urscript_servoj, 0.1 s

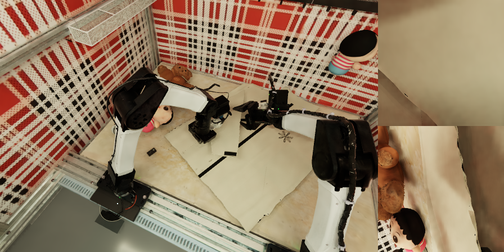R joints 23 127 85 -4 -41 63, 457 9 76, 24 80 -55, -26 -49 -83, 60. L joints -33 113 74 -50 -2 -4, 299 119 22, 1 2 -100, -48 -88 -3, 0. Camera -116 -7 700, 55 24 -80, 40 -92 0
servoj([0.4045, 2.2082, 1.4783, -0.0612, -0.7084, 1.0916]) # right
rq_move(94) # right
servoj([-0.5696, 1.9685, 1.2832, -0.8776, -0.0400, -0.0725]) # left
rq_move(255) # left

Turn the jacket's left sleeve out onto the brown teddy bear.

servoj([0.4117, 2.1784, 1.4981, -0.0146, -0.7184, 1.0859]) # right
servoj([-0.5676, 1.9792, 1.2779, -0.8746, -0.0146, -0.0695]) # left
